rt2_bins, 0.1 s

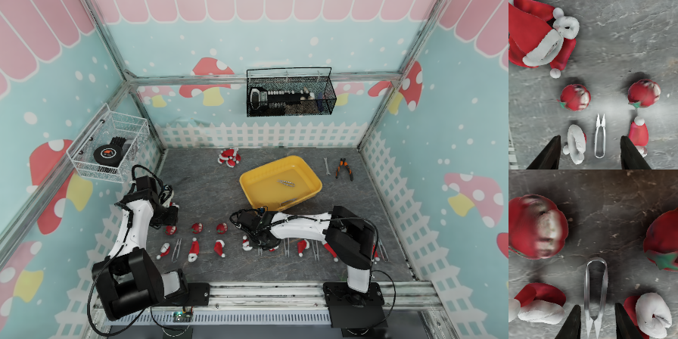R 186 17 31, 18 5 -98, 3 -100 -4, 29. L 237 374 122, 20 1 -98, 0 -100 -1, 50. Camera -121 42 884, 63 0 -78, -1 -100 0

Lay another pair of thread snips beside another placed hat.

0 134 125 138 128 127 136 175 128 128 128 128 128 128 118
